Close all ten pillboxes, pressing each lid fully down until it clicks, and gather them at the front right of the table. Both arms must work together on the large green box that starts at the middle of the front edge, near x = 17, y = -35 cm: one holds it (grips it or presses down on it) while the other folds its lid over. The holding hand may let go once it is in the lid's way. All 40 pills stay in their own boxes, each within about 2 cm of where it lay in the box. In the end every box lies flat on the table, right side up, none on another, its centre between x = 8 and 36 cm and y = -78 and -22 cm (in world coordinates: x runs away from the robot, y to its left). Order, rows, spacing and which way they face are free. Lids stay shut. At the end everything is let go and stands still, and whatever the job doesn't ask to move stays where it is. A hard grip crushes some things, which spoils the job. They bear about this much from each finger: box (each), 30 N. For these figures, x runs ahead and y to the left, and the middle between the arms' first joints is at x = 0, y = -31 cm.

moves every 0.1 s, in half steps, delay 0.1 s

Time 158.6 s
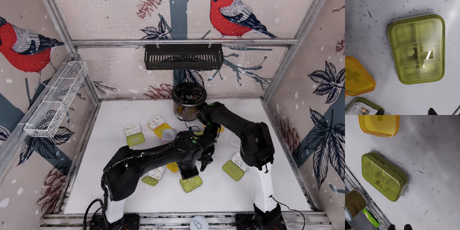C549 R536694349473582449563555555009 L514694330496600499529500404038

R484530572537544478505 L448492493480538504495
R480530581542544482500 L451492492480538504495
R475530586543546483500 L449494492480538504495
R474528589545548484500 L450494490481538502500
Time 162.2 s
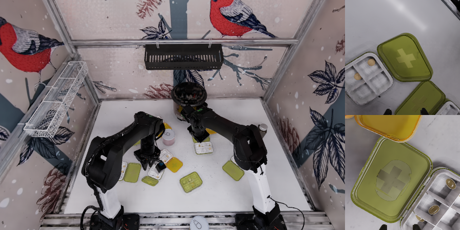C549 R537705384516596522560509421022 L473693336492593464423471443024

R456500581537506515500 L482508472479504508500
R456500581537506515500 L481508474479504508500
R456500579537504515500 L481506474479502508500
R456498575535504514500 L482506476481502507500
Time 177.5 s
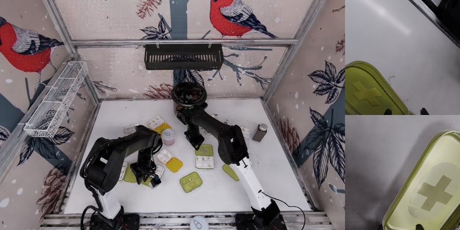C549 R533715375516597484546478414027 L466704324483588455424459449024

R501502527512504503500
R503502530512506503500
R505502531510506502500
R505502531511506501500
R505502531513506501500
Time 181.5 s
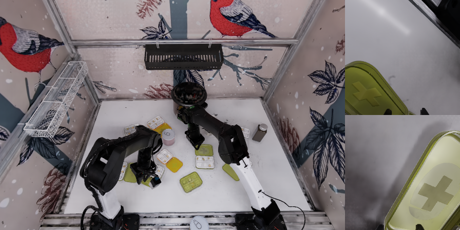C549 R533715377515598484544479413027 L466704324483588455424459449024

R503456512509502500500
R501460503
R502466496
R502466496
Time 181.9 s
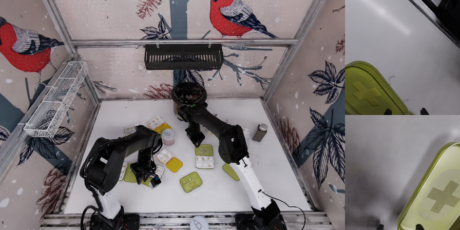C549 R534714379515598487543482412027 L466704324483588455424459449024

R500466496
R499468497
R498472499
R497476501
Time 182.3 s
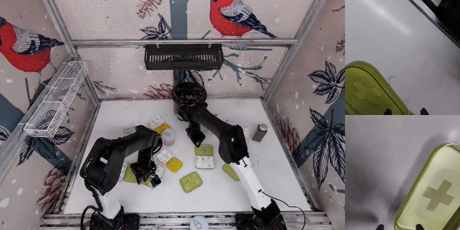C549 R534713379516598486542480412027 L466704324483588455424459449024

R497480501
R496482503
R496484503
R496486503
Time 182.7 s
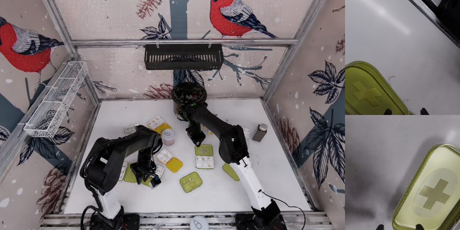C549 R534711379516598487542481411027 L466704324483588455424459449024

R498490504
hold
hold
hold
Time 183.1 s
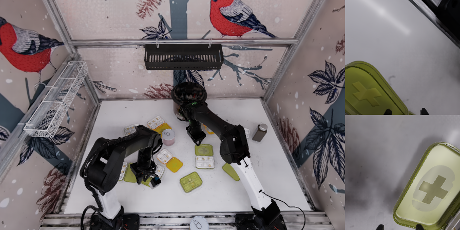C549 R534709379515598488542483411027 L466704324483588455424459449024

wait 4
R501504498
R501504498
R501504498
R498514499
R498520499500498500500
R498526499
R497528501
R496524505501496503500
R495524506
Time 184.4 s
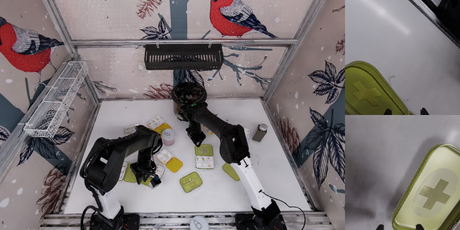C549 R534712379515598488542482411027 L466704324483588455424459449024

R496526505
R496520503
R497516501
R498516499
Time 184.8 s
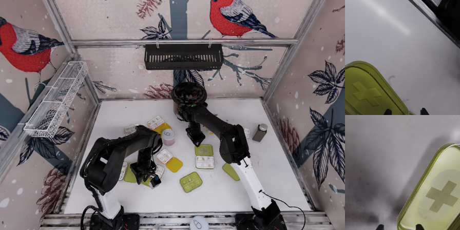C549 R534713380515598488543483411027 L466704324483588455424459449024

R498514499
R498514499
R499514497
R499512497
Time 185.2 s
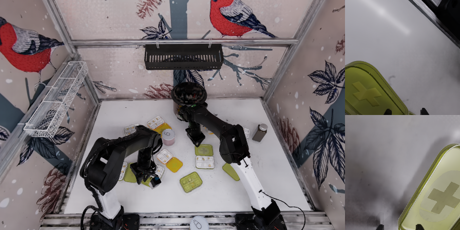C549 R534714380515598489543483412027 L466704324483588455424459449024

R498508499
R498504499
hold
hold
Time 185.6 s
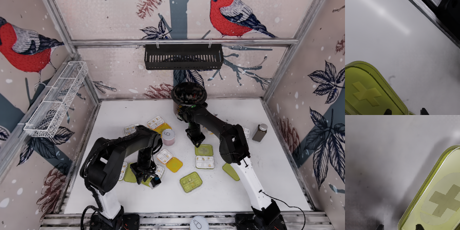C549 R534715380515598489544483412027 L466704324483588455424459449024

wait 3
R498508499 L498500499
R496514498 L496502498
R496514498498500499478 L496502498500500500482
R499514497498500499478 L496502498500500500482
R500512496499500497489 L498502499500500500493
R500510496
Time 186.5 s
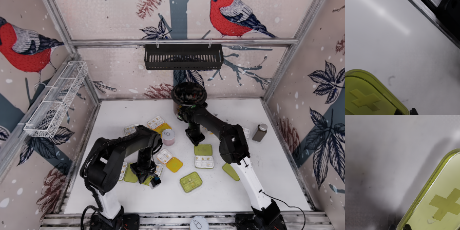C549 R533715380514598489544484412006 L466704324483588455425459449006

R500510496 L497502501
R500510496
R504482495501494498506 L502490486498496499506
R510454493505488498500 L509476471498492499500
R504454506513478500500 L523474460495482502500
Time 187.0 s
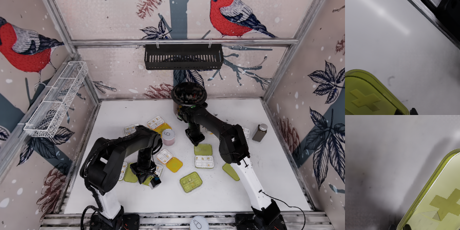C549 R533715380515598489545483412006 L466704323483587455425459448006

R498456519520468500500 L536472451493474501500
R488450530531460505500 L542478449488470503500
R485446533536454508500 L542482449486466502500
R486440529541452511500 L541482451483464503500
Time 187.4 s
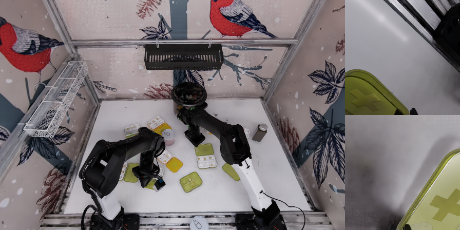C549 R534715378517598495559486420006 L471702318487586450431456443006

R485436533542452513500 L543482451481464502500
R484434530545454517500 L542482453481464502500
R479434530546454519500 L543482456479466501500
R479436526546454519500 L542484458477466502500
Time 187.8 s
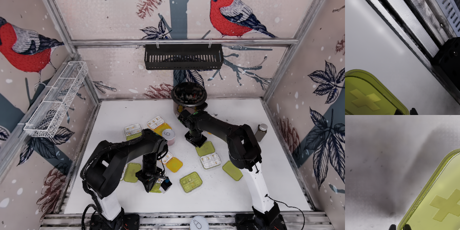C549 R534712376511599511576498435006 L477700312494582444440452436006

R477434527547452522500 L543484460477466502500
R475434526546454524500 L544486463475466502500
R476432522546454528500 L545486466475466502500
R475430521546454530500 L544486468473468501500
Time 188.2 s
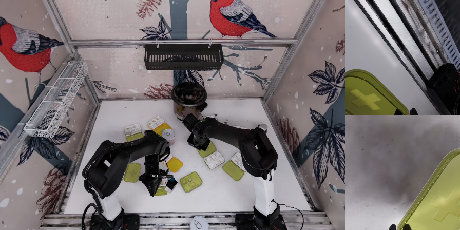C549 R535710373501597524588511453006 L482699308502577436449446433006

R472430518544454534500 L543486469474468499500
R472428518542454537500 L544486472474468499500
R471428515541454539500 L543484474475468497500
R475428515540456541500 L544486476473470496500
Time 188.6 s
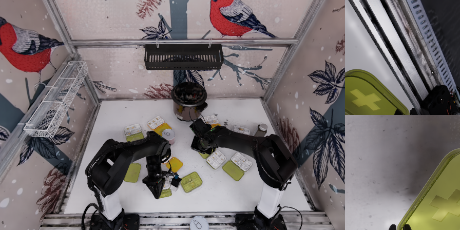C549 R534707368483593533593526475006 L488698305511570430458440432006

R478426514540456543500 L543488478473470496500
R479426512541456545500 L542488480474470494500
R480424510540456547500 L544488481475470493500
R478422510540456547500 L544488485476470491500
